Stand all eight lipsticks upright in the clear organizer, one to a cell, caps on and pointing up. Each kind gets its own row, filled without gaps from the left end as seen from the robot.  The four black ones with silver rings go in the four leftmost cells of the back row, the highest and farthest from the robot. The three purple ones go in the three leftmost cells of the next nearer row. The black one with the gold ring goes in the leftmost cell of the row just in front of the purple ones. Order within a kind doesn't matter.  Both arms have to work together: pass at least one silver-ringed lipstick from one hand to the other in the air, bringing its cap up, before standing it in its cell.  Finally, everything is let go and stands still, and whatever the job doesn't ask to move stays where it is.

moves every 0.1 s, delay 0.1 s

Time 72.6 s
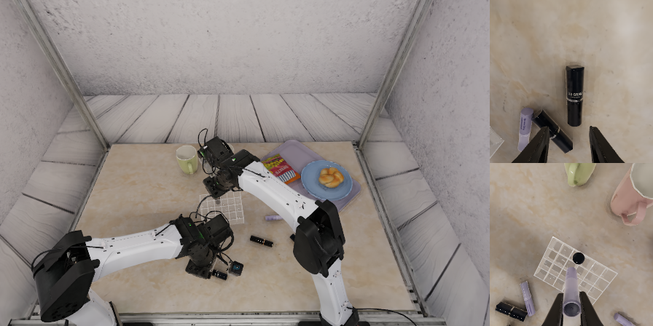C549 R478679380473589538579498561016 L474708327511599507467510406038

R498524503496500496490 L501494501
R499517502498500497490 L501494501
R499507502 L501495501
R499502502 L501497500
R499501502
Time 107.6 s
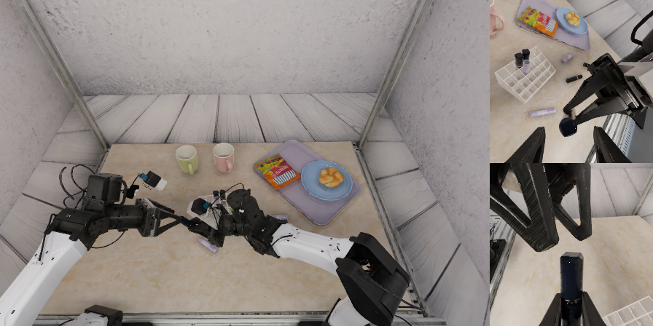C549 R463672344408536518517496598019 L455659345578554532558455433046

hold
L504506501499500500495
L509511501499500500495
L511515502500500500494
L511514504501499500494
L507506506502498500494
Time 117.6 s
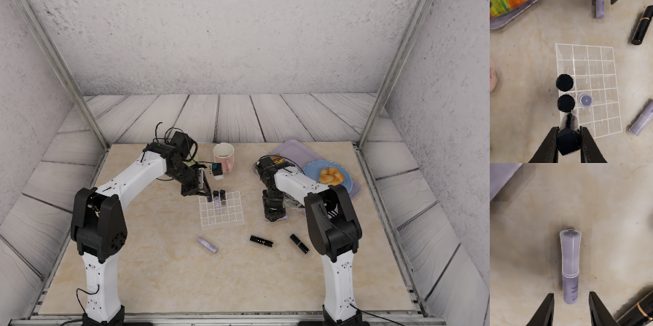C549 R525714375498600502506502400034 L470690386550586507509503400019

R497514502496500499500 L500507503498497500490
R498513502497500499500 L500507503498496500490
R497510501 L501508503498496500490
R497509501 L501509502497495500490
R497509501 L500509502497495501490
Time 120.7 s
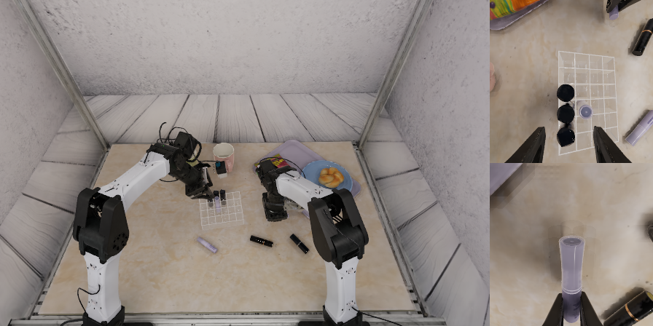C549 R524711370497599511522511403015 L475688384552585507514500401046

R484473498538454496490 L530465471489504490500
R483470502541452497490 L529470469487503491500
R482467506542451497490 L529474469486503491500
R480466507543450497490 L529479469485503491500
R478465506544450497490 L528482469484504492500
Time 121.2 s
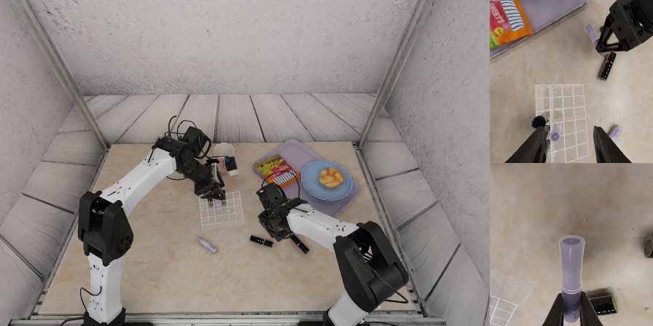C549 R521707361486590541570538439015 L486678376559580496509489401046

R476463503544449497490 L528481470484504492500
R472461500544448499490 L529479470485504491500
R470458498544447499490 L528478469485503491500
R470457496544447500490 L528478468484503491500
R470456494545446500490 L526478471485503492500
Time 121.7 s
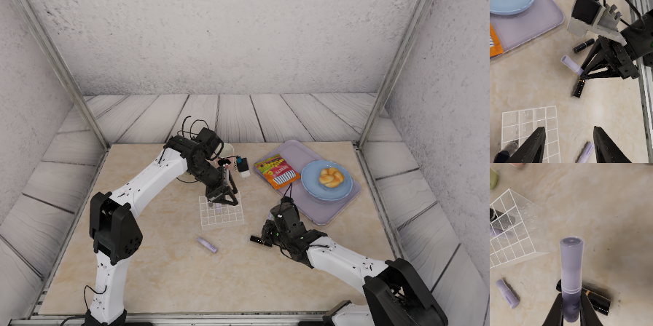C549 R517702355459572556589546506015 L497673367565574482504474404046

R472456492545446500490 L524479474486503492500
R472457489543448501490 L518485478489502494500
R473458486541451501490 L513489482491502495500
R477463487535461502490 L509494486493501496500
R481468488529469503490 L506498489495501496500
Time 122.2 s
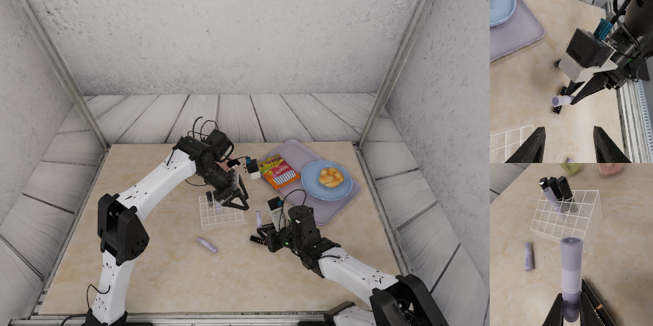C549 R512695352431554548570531565015 L503670361567569474500464407046

R486474491522479504490 L504499491496501497500
R490478495517486504490 L503496493497501497500
R493481497513491504490 L503489495499501496500
R494483498511494504490 L503489495499501496500
R495483499510495505490 L503489495499502496500
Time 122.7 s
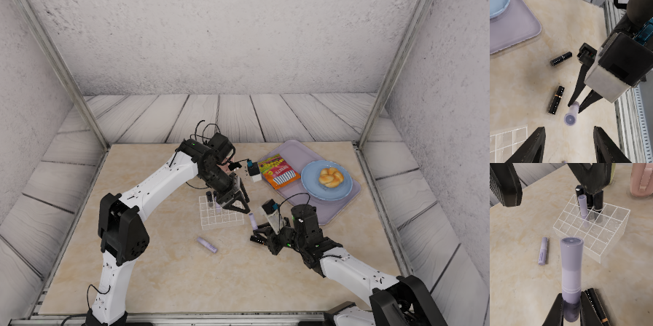C549 R509693350425550543559524577015 L504673360567569472501461408046

R495483500510496505490 L503489495499502496500
R496484501509497504490 L503490495500501496500
R497487502507498503490 L502491496500501497500
R498492502505499502490 L501492497
R499497501 L499494498
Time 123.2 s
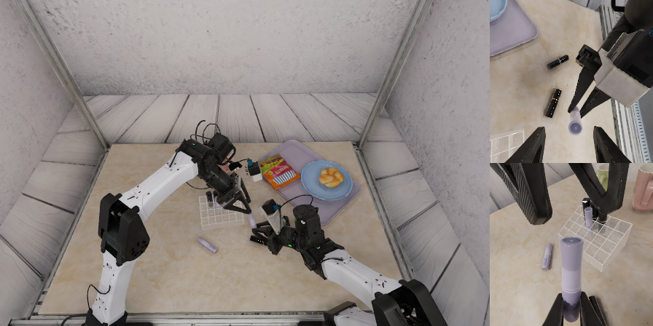C549 R508688350421543544555519581015 L505671359569566470499460408046

L499494499
L499495499
L498495500
L498495500
L499497500
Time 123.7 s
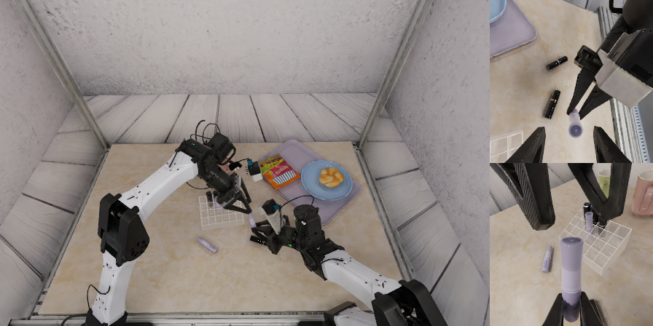C549 R508688350421542544555519581015 L505671359569566470499460408046

hold
hold
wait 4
L501506496500500501495
L502511493500500501495
L503515491500500500494
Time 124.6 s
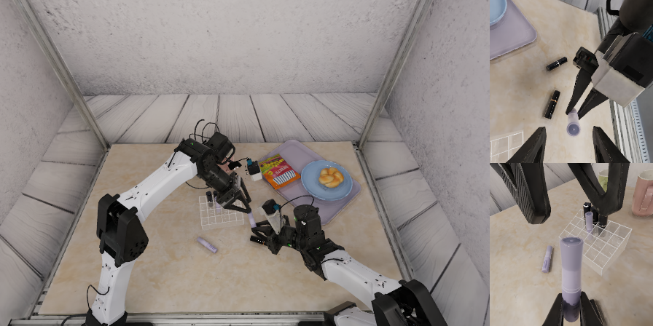C549 R508688350421542544555519581015 L504671358569566470498460408042

L505516492501500500494
L505511498502499499494
L505507502502499499494
L503503504502499499494
L502503503502499500494
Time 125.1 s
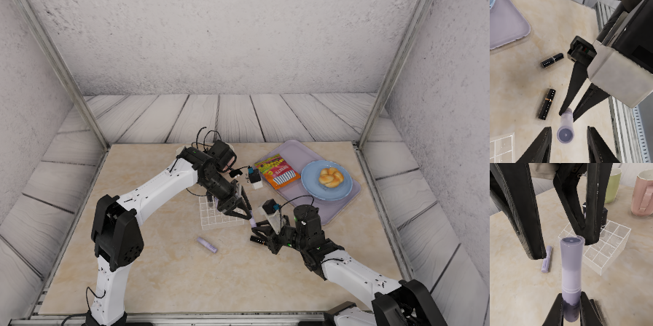C549 R508688350421542544556518581015 L505674355569566469498460408031

L501503502501499500494
L501503501501499501494
L501503501501499501494
L501502501501499501494
L500502501500500501494
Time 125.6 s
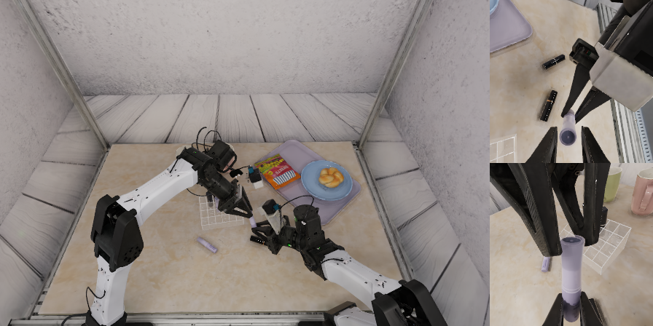C549 R508688350421543544556519581015 L506675355569566470498461408020

L499501501500500501494
L499501500500500500494
L499500500500500500494
L499500500500500500495
R502499499500500500524 L499500500500500500492
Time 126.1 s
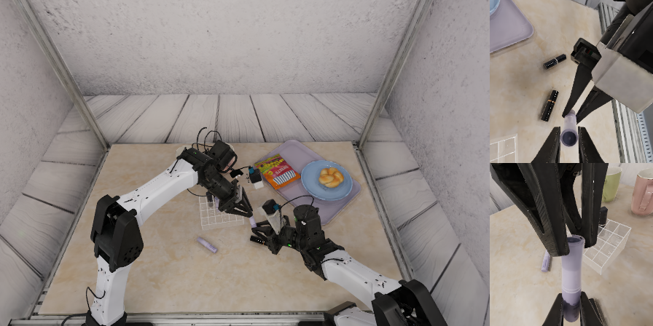C549 R508688350421543544556519581015 L506675356569566471498461408016

R503498498500500500524 L499500500500500500492
R512494494499500500519 L495500502501497501493
R520490489 L491500505502493502490
R526496491496501493500 L479497513507483504490
R525506493492500487500 L470493523512475504490
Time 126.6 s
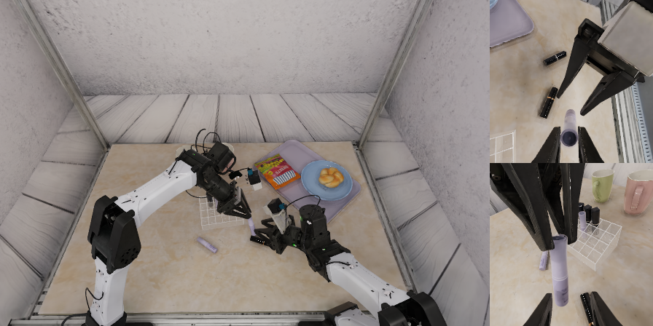C549 R514686350423543548559518579038 L503676354568568474504461408016

R533521499483503474500 L459489535517465506490
R542526505478506465500 L454487546521458507490
R554535507474509456500 L451489552523454508490
R562543504470511450500 L449491555523452509490
R563545499470511451500 L451493554522454508490
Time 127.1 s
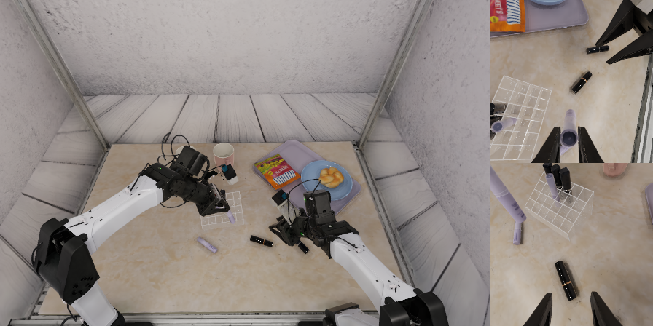C549 R528693355451578539572510569038 L484673363561577520548484414016

R562539497472511453500 L453492552521457507490
R549529494478507463500 L464495543517466506490
R538521494483505472500 L473496535513473504490
R524514494488502483500 L484499526509483502490
R514510495491501490500 L491502518505489501490
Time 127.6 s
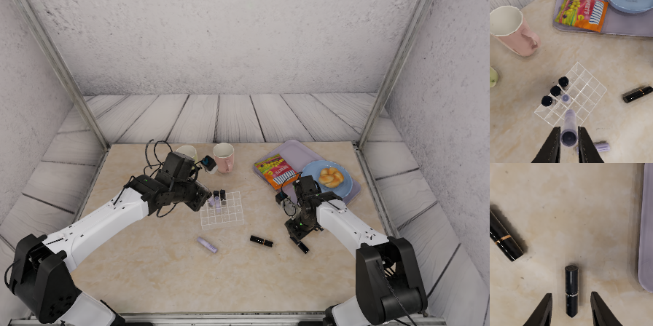C549 R544705355493598517580495560038 L472674374540576551577503436016

R507504497494500494500 L495500514504493500490
R504500499497499497500 L498498512504495500490
R502498500498499498500 L499499511503496499490
R501498500 L499499510503497499490
R501498500 L500499510503498499490
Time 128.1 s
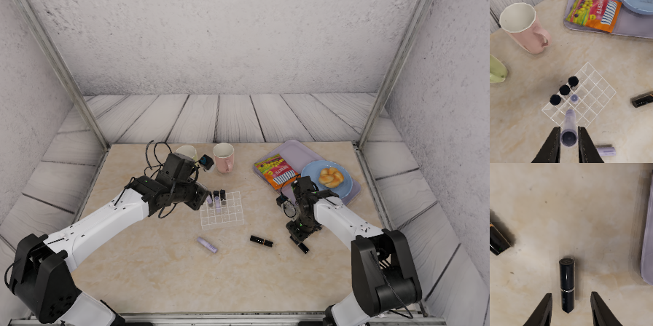C549 R545707354496599514580495560038 L471674375538576553579504439016

R501497500 L500499510503498499490
R501498500 L500500509503498499490
L500501506
L500503504
L500504502
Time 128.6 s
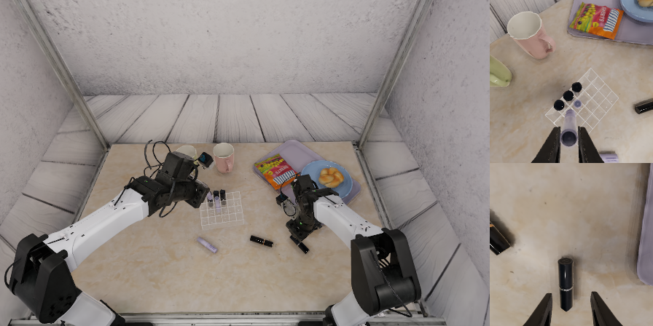C549 R545706355496599513580495560038 L471672377538573557580505440016

L500504501
L500505500
L500505499
L500503499
hold
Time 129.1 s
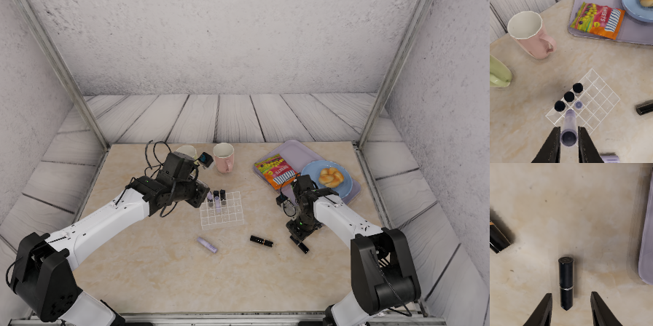C549 R545706354497599513579495561038 L471673377538574556580505440016

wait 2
R498502500 L498503500499500501490
R495503499 L497506500498499501490
R496503499 L497514501496499502490
R497503499 L498521502494499503490
R498503499 L499525502494499504490
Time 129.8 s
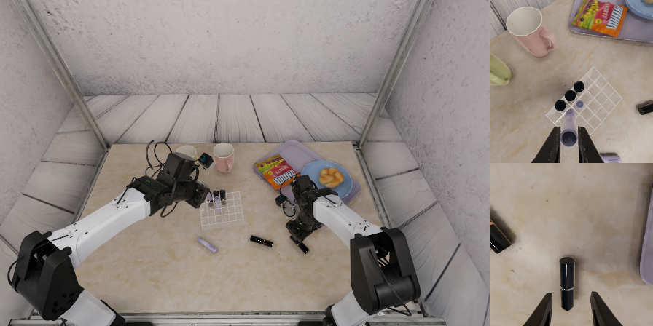C549 R545706354497599512579495561038 L470676378536575555581504441016

R498502500 L500525501494500504490
R498502500 L500517500495500503490
R498502500 L500512500497500502490
R498502500 L499506499
R499502500 L499502499
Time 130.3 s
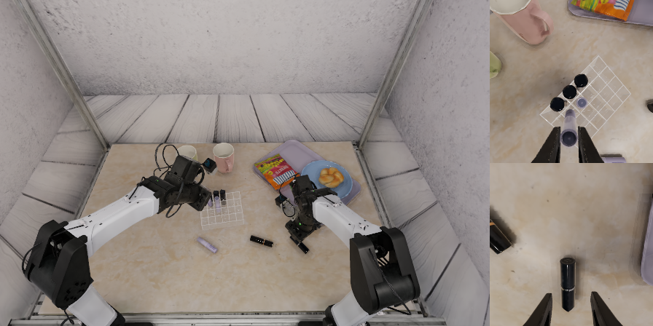C549 R545706354497599512579495561038 L470684379533580550581504441016

hold
R500502499
R500502498
R500502497
R500502497
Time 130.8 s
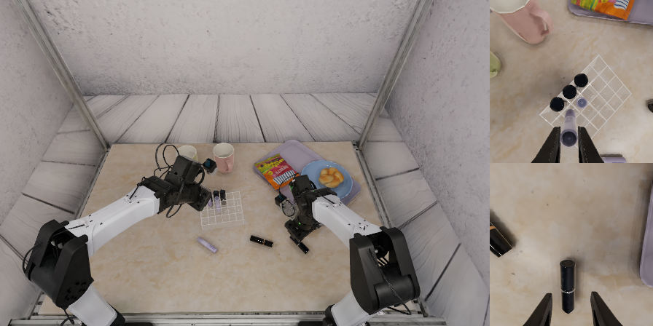C549 R544706355496599513580495560038 L470684379533580550581504441016

R501501498
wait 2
R500503499499499500500 L500502500
R500506499497499499500 L500503500499501501490
R500506500 L500503500
R500507500497500499500 L500504500
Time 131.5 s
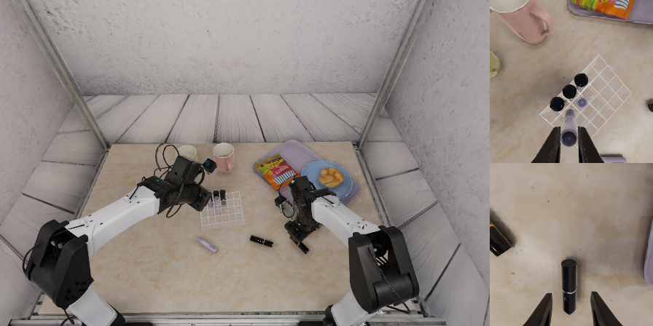C549 R545708354497599510579496561038 L470684379533580550581504441016

R499506501498500500500 L500506500498501502490
R499506502498500500500 L501507500
R499507502497499499500 L501507500
R499507502497499499500 L501505500
R499506503497500500500 L501503500
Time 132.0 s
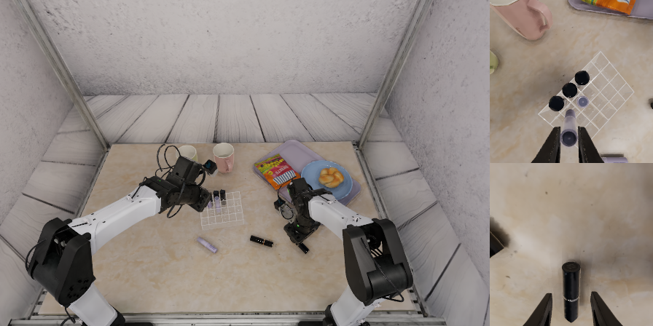C549 R545712353499600505579498561038 L470686379532581549581504441016

R499504504498500500500 L501505501499501501490
R498504505498500500500 L501506501
R498503506499500500500 L502507501498501502490
R498503507499500500500 L502508502
R498503508499500500500 L502508502498501501490
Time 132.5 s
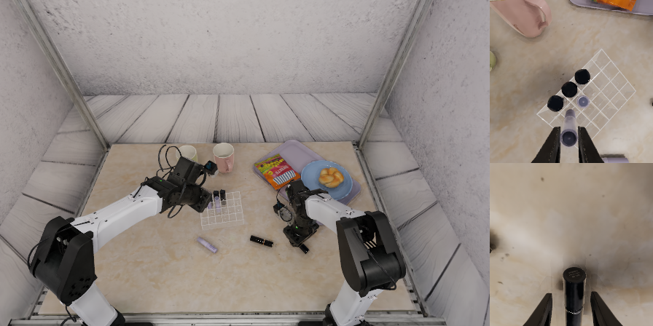C549 R545716352500600500579500561038 L470688379531582547581504441016

R498503508499500500500 L502506502
R498502507499500500500 L502506502498501501490
R498501507 L502507502
R498499507500500500500 L503507502498501501490
R498497507 L503507503498501501490
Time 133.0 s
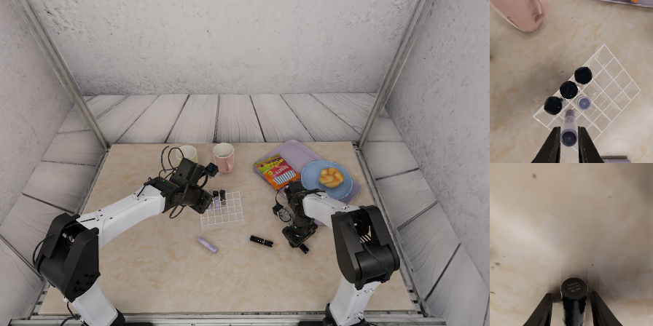C549 R545719352501600497579501561038 L470691379530584546581503441016

R498497506 L503507503498501501490
R498497505 L503505503
R498497505 L503504503499501501490
R498497505 L503504503499500501490
R499497503 L503503503
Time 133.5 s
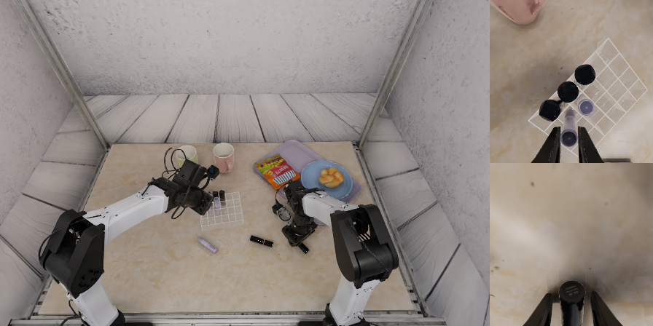C549 R545719354501600497579501561038 L470695379528585544581503441016

R499497501 L503501503
L503499503
L503499503
L503498503
L503498502
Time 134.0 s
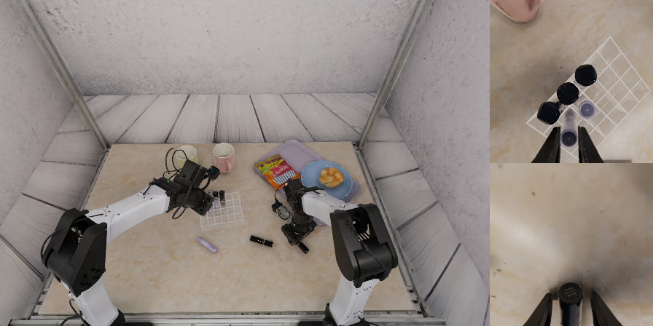C549 R544718354501600498579501561038 L470695380528586543581503441016

L502499501
L502499500
L501499500
hold
R500500501501500500471 L501498500500500500531
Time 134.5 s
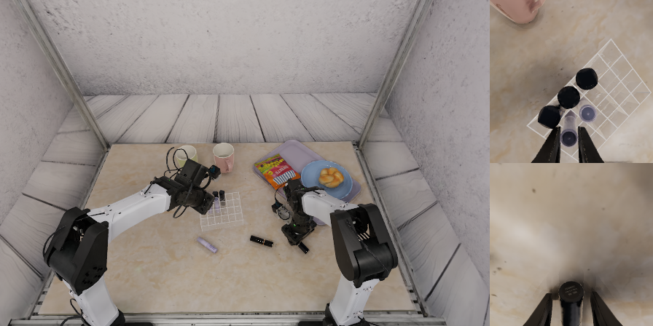C549 R544718354501600497579501561038 L471695380528586543581503441016

R500499501501500500471 L501497500500501500531
R500498501501500501484 L501486500502500498523
R500496501502500501491 L500477500505500497500
R499485501506500502491 L500470494507503497500
R499474501509500503491 L500461490509505498500
